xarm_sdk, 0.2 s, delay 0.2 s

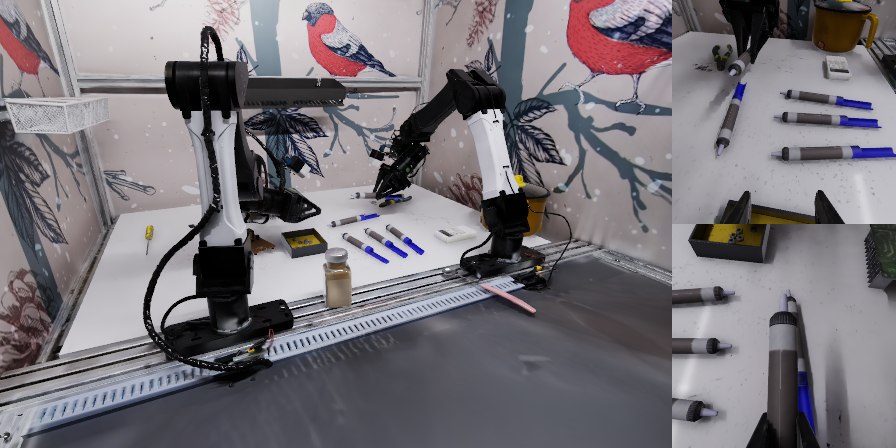R 373 -183 85, -1 74 -67, 100 6 4, 18. L 273 63 104, 12 -94 -32, -99 -14 2, 40. Camera -511 336 390, 85 -37 -37, -40 -92 0
right.set_servo_cartesian([372.8, -182.8, 85.1, 176.2, -48.0, 96.1])
right.set_gripper_position(161)
left.set_servo_cartesian([273.1, 62.9, 104.3, 175.6, -71.0, -77.9])
left.set_gripper_position(361)

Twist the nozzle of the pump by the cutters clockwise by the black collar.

right.set_servo_cartesian([385.9, -233.9, 74.4, 180.3, -44.0, 93.0])
right.set_gripper_position(0)
left.set_servo_cartesian([272.6, 64.3, 109.3, 148.4, -68.2, -49.1])
left.set_gripper_position(363)
